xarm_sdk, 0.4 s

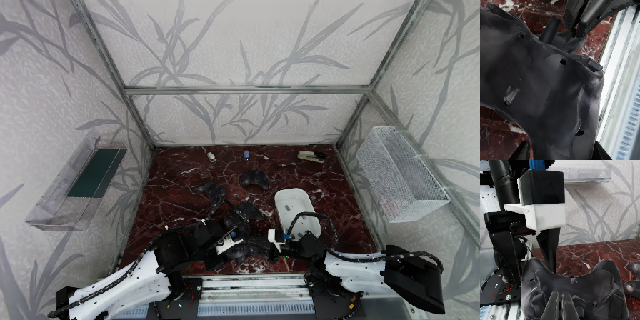R 115 16 205, 18 98 6, 98 -18 -3, 2. L 93 110 175, 17 -49 -85, -93 -36 2, 51. Camera -82 64 912, 62 -2 -79, -2 -100 0
right.set_servo_cartesian([115.2, 16.4, 204.9, -27.3, -86.2, -72.9])
right.set_gripper_position(18)
left.set_servo_cartesian([92.7, 110.1, 175.1, 178.4, -31.5, -67.8])
left.set_gripper_position(464)

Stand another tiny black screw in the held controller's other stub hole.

right.set_servo_cartesian([116.7, 32.0, 207.9, -25.4, -86.1, -74.5])
right.set_gripper_position(0)
left.set_servo_cartesian([92.7, 110.2, 175.0, 178.4, -31.4, -67.8])
left.set_gripper_position(90)
